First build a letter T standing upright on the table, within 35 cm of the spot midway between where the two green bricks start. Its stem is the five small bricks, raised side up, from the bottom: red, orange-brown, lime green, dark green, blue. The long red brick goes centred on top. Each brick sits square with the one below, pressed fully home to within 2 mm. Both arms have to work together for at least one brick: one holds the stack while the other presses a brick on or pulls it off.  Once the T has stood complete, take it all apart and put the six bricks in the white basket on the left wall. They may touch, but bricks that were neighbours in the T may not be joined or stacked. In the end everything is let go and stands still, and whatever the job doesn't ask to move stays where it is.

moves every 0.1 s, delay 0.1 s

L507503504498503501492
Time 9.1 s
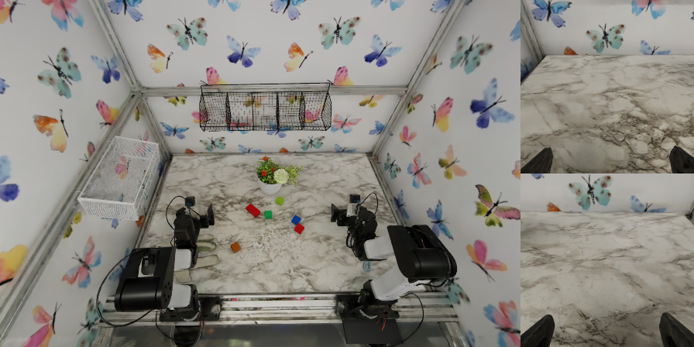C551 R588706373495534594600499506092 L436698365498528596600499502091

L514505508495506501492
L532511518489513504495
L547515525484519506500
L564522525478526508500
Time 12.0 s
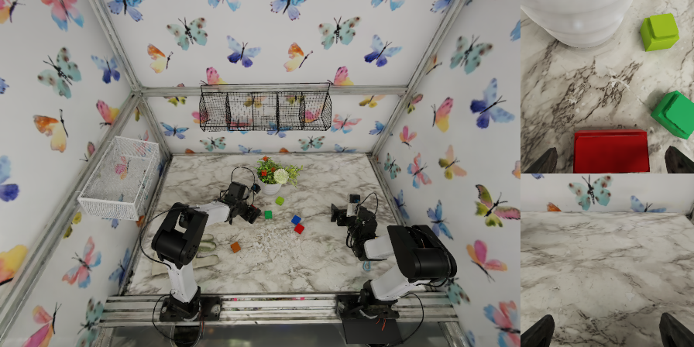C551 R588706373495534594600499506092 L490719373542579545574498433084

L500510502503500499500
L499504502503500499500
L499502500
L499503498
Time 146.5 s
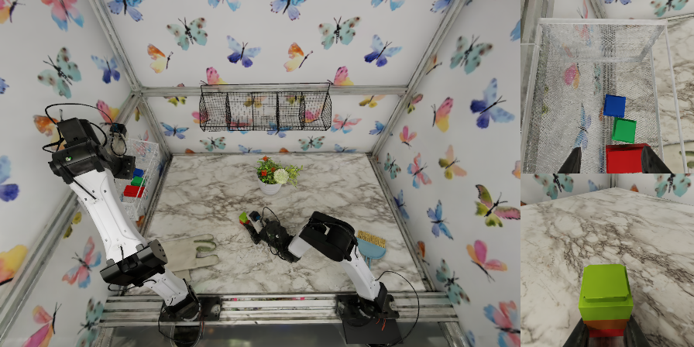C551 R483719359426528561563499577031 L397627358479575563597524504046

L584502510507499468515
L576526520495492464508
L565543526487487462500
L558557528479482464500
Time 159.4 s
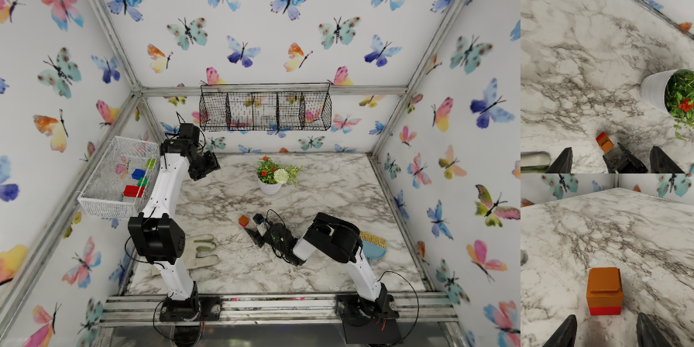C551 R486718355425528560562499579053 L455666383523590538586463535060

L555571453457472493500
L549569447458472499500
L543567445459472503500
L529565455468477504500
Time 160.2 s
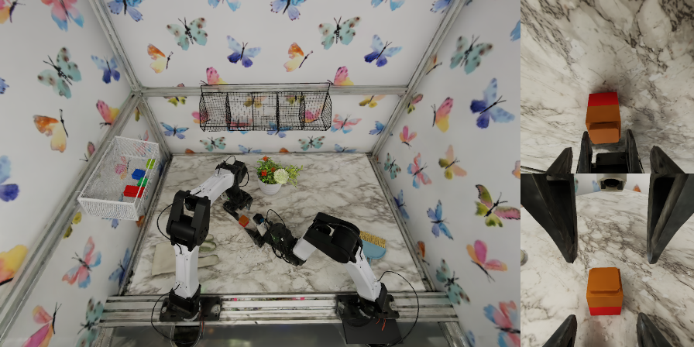C551 R486718355425528560562499579053 L481710362520597485565498576060

L502522499498496500500
L502511498498497499500
L500506495496497500500
L499503492495498500500
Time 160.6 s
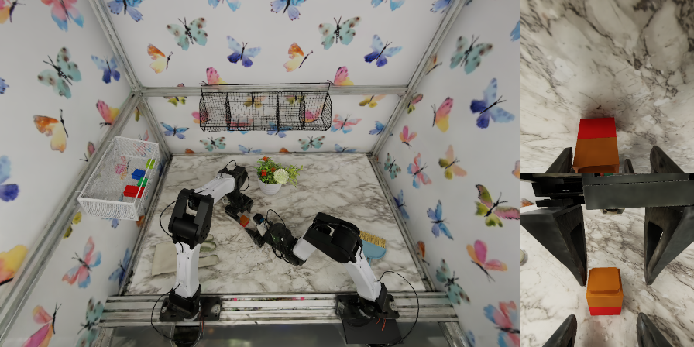C551 R486718355425528560562499579053 L481716364521597488563496578060

L499503490494498501500
L499503490494498501500
L499503489494498501500
L498502490494498501500
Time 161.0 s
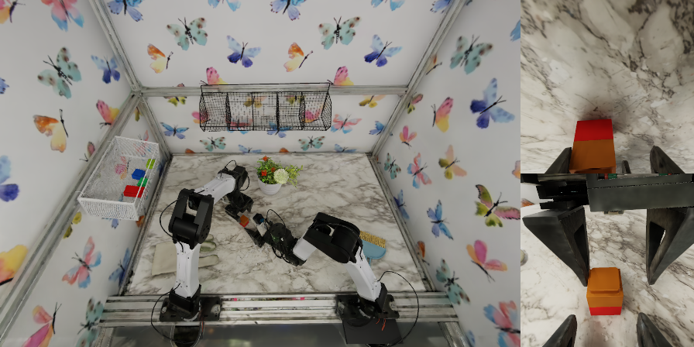C551 R486718355425528560562499579053 L482717364521597488562496578060

L498501491495499501500
L498500493496499501500
L499500496
hold
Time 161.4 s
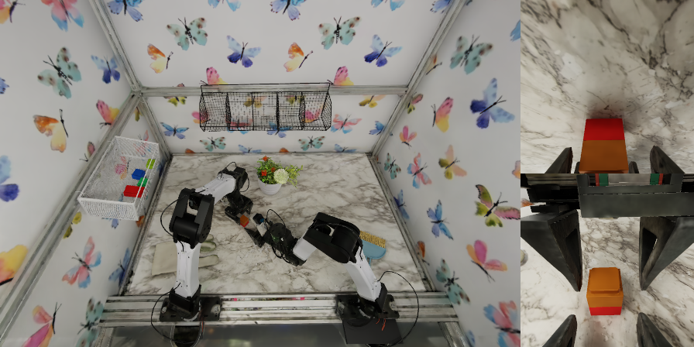C551 R486718355425528560562499579053 L481717361521597484561500579060

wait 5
L501499502
L501499502
L501499502
L500499502
L500498502501500499460
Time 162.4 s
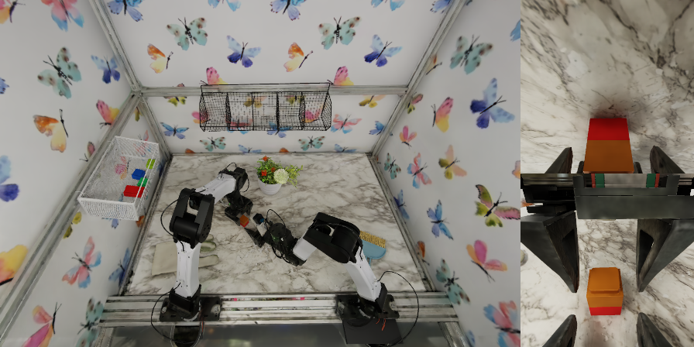C551 R486718355425528560562499579053 L481717361520596483561501579060

L500498502501500499460
L501498501501500500460
L501499502501500500470
L501500502501500500470
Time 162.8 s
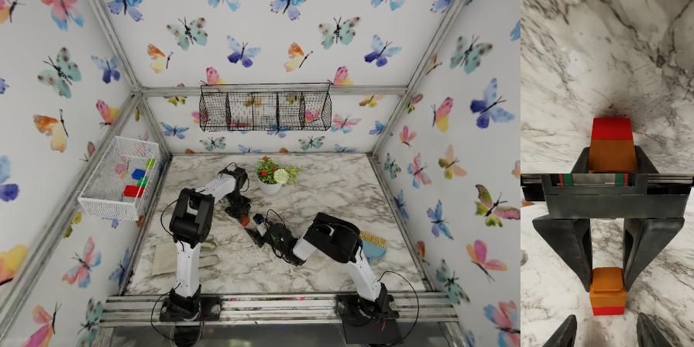C551 R486718355425528560562499579053 L481717361520596483561501579031

L500500502501500500470
L500495501
L500489501
R495500504 L500484501
R490501507 L500480499
R485501510500499500500 L499484496
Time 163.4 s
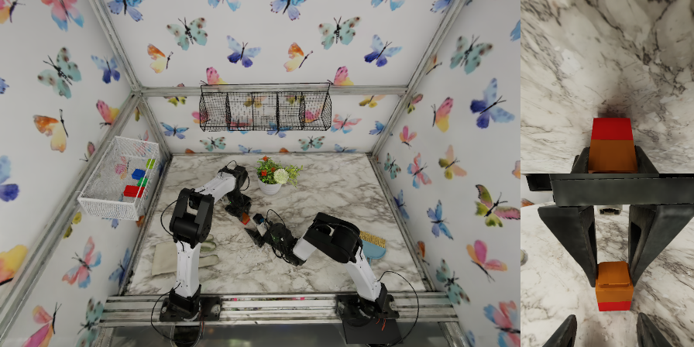C551 R486718355425528560562499579053 L482715362521597484561500579031

R483503512 L498488495
R489509508 L498491495
R495516503498499497500 L498491496
R499519500498499496500 L499491497
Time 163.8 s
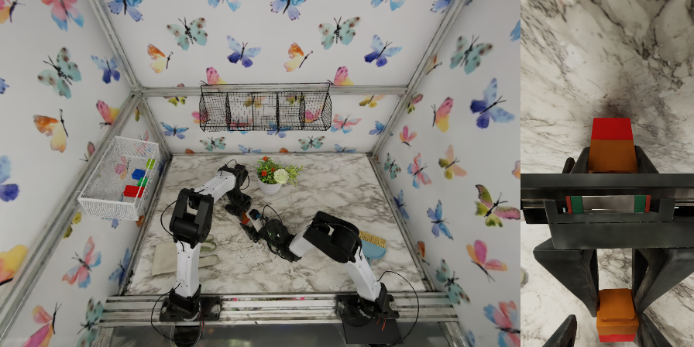C551 R481714358424525560562500579053 L481714362520596483561501579031

R499518500498499496500 L499491498
R499516500498499497500 L499492498
R499515500498499497500 L499492500
R499512501499499497500 L500494500
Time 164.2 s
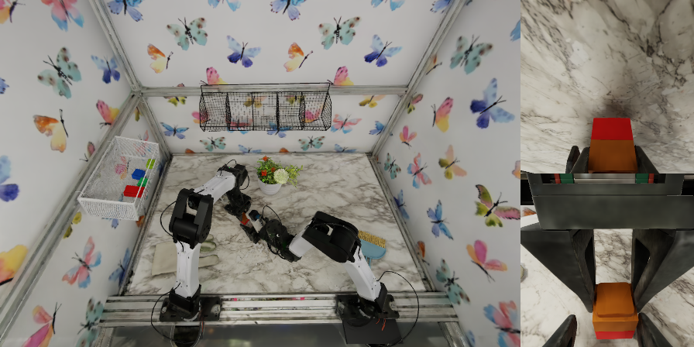C551 R481716358424526559561500579053 L481713361520596483561501579031

R499506501 L500498500
R499501502
hold
hold
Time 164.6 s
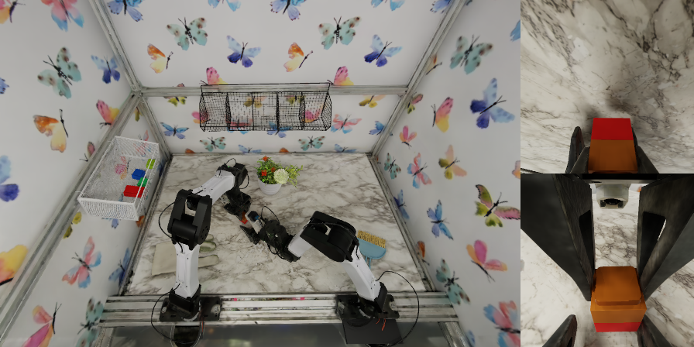C551 R481718358424528558561499580053 L481711361521596484561500579031

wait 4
R503499502
R506499505
R505499505
R504499502
R501499499
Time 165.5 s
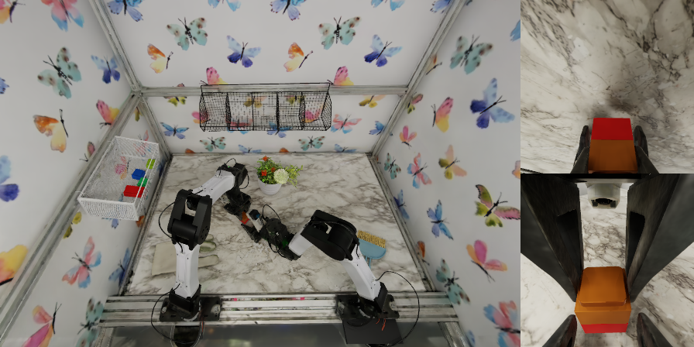C551 R482718360424529559561499579053 L481711361521596484561500579031

R500499497
R500499497
R500499498
R500499498
R500499498
R501499498
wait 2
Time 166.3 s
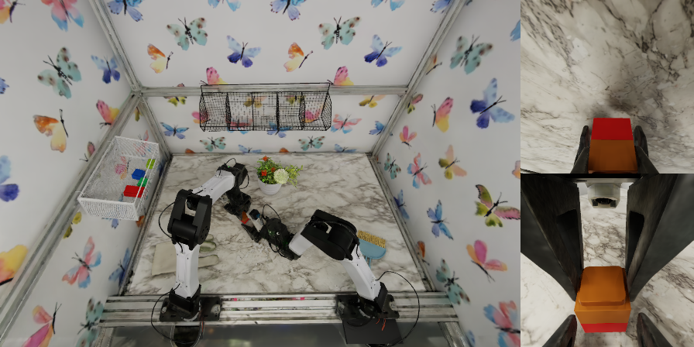C551 R482718360424529558561499579053 L481711361521597484561500579031

R500497500
R499496500
R499496500
R499496500
R499496501
R499496501
R499496501
R499496500
R499496500
R500496501
R500496501
R500496501
R499496501
R500497501
R500497501
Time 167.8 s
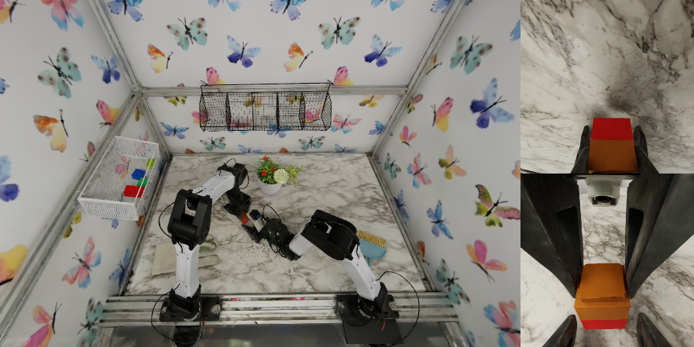C551 R483719360424529558561499579053 L481712361521596484561500579031

R500498500
hold
hold
hold
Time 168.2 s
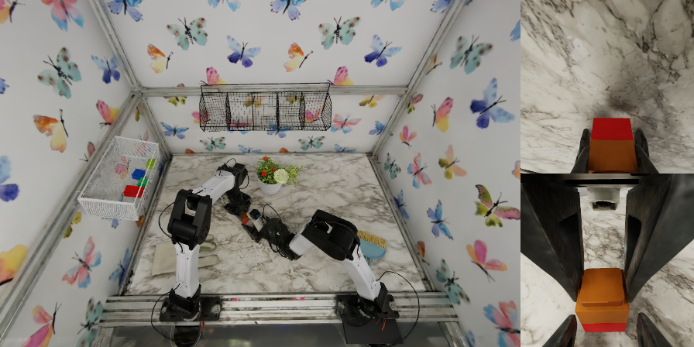C551 R483718360424528559561499579053 L481712361521596484561500579031

hold
hold
R500501500499501500460 L500500500
R500501500499501500460
R500501500499500500466
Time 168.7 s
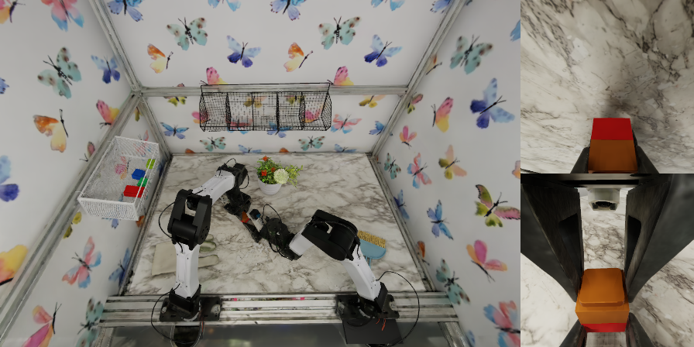C551 R482718360424528558561499580033 L481712361521596484561500579031

R501501501500501500470
R501501501500501500470
R500501500500501500470
R501503501 L499499499503500497490
R501504501 L499497499506500495490
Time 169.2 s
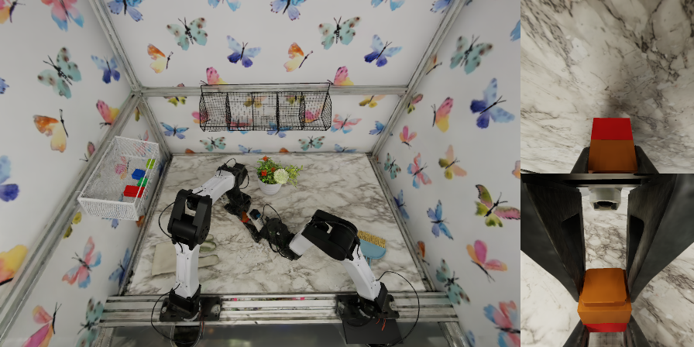C551 R482718360424529558561499580031 L481712361521596484561500579031

R500506501 L500494499510501492490
R499503503 L499487501513501490490
R499502504501501503490 L501482504515501490490
R500502505 L501480506516501490490
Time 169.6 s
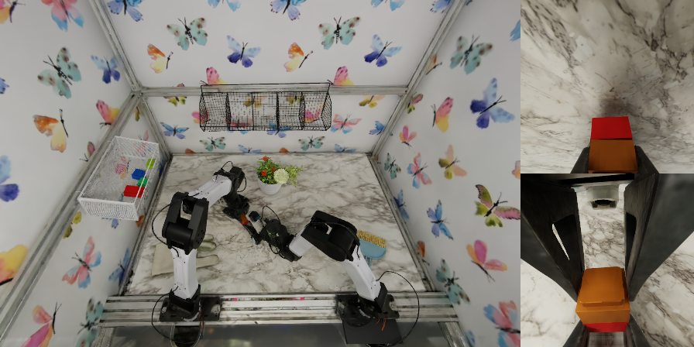C551 R482719358424530557559499580031 L481713360527596490560492580031

R500503505 L502478505513502492490
R501503504 L502476505510502493490
R501503504 L502475505507502494490
R502504503 L503475505506502495490
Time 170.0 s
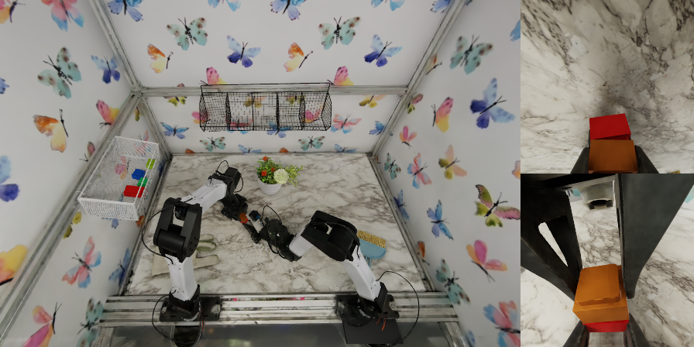C551 R482717358423527558560499580031 L480710360531595498559483579031

R502505503 L503476504505502495490
R502506503 L503477504505501496490
R502506503 L503477504505501496490
R502507503498501498490 L503478504505501496490
